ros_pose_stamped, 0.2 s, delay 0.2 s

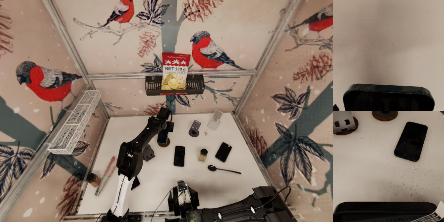R 105 0 141, 81 14 -57, 19 -98 2, 92. L 523 69 127, 54 -12 -83, -21 -98 0, 92. Camera -59 63 893, 69 -1 -72, -3 -100 -1
right_pose: {position: {x: 0.1048, y: 0.0002, z: 0.1409}, orientation: {x: -0.883, y: -0.087, z: -0.461, w: 0.035}}
right_gripper: {position: 0.0920}
left_pose: {position: {x: 0.5231, y: 0.0689, z: 0.1272}, orientation: {x: 0.951, y: -0.103, z: 0.288, w: 0.032}}
left_gripper: {position: 0.0919}

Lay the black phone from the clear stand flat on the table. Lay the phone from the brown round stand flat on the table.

right_pose: {position: {x: 0.1073, y: 0.0022, z: 0.1437}, orientation: {x: -0.884, y: -0.079, z: -0.457, w: 0.053}}
right_gripper: {position: 0.0930}
left_pose: {position: {x: 0.5261, y: 0.0714, z: 0.1186}, orientation: {x: 0.953, y: -0.105, z: 0.283, w: 0.031}}
left_gripper: {position: 0.0929}
